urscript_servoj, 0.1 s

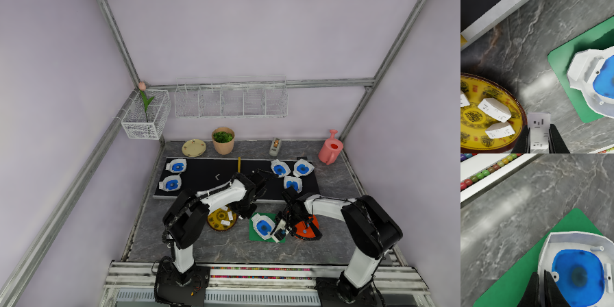R joints 32 106 52 -36 -44 -112, 183 -52 23, -36 59 -72, 65 71 26, 7. L joints -42 103 74 -61 0 -12, 241 88 71, -2 0 -100, -50 -86 1, 18. Camera -100 89 894, 64 8 -76, 9 -100 -3
servoj([0.5660, 1.8555, 0.9162, -0.6275, -0.7638, -1.9476]) # right
rq_move(236) # right
servoj([-0.7294, 1.8041, 1.2925, -1.0573, -0.0028, -0.2030]) # left
rq_move(207) # left

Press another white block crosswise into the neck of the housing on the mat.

rq_move(255) # right
servoj([-0.8268, 1.9689, 1.5115, -1.1024, -0.0103, -0.0406]) # left
rq_move(255) # left
